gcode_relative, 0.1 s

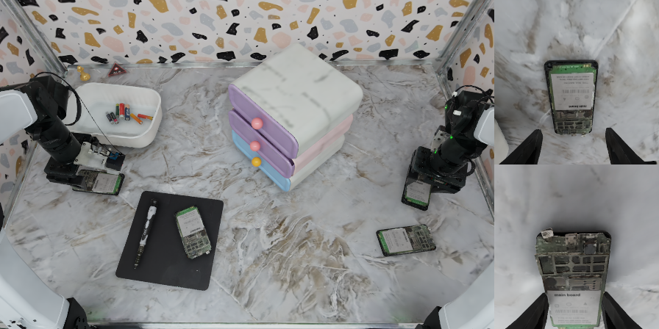R 346 -392 25, 1 0 -100, -39 -92 0, 50. L 345 383 53, -2 0 -100, -99 10 2, 64. Camera 7 -5 697, 50 3 -87, 3 -100 -2

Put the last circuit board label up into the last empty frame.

T1 G91 G1 X0.1 Y-0.4 Z0.5 A0.0 B0.0 C0.0 S8.6
T2 G91 G1 X-0.1 Y0.2 Z-0.9 A0.0 B0.2 C0.0 S63.7
